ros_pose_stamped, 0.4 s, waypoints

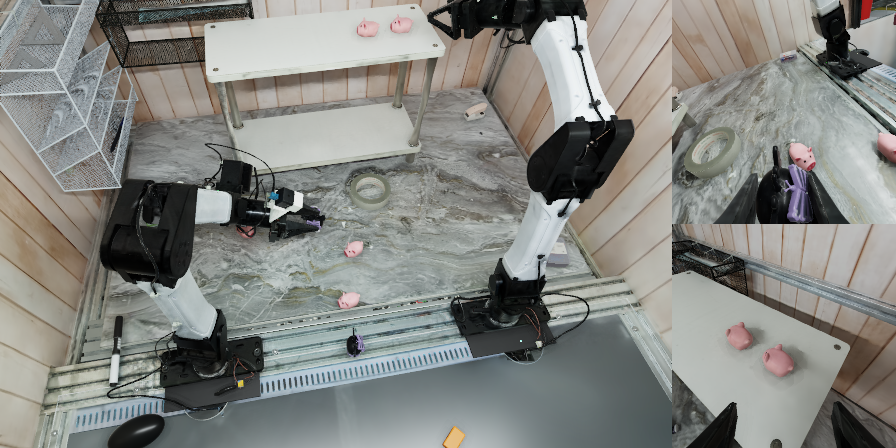R 482 -244 418, 75 57 -33, 61 -79 4, 66. L 229 66 120, -15 -96 -23, -95 20 -25, 33. Camera -285 108 831, 57 -10 -81, -17 -99 0
right_pose: {position: {x: 0.4816, y: -0.2437, z: 0.4183}, orientation: {x: -0.768, y: -0.277, z: -0.552, w: 0.171}}
right_gripper: {position: 0.0661}
left_pose: {position: {x: 0.2294, y: 0.0657, z: 0.1201}, orientation: {x: 0.431, y: -0.657, z: 0.460, w: 0.414}}
left_gripper: {position: 0.0334}

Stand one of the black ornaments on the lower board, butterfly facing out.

right_pose: {position: {x: 0.4812, y: -0.2471, z: 0.4174}, orientation: {x: -0.768, y: -0.273, z: -0.555, w: 0.166}}
right_gripper: {position: 0.0674}
left_pose: {position: {x: 0.3659, y: -0.0202, z: 0.1537}, orientation: {x: 0.441, y: -0.623, z: 0.443, w: 0.471}}
left_gripper: {position: 0.0146}
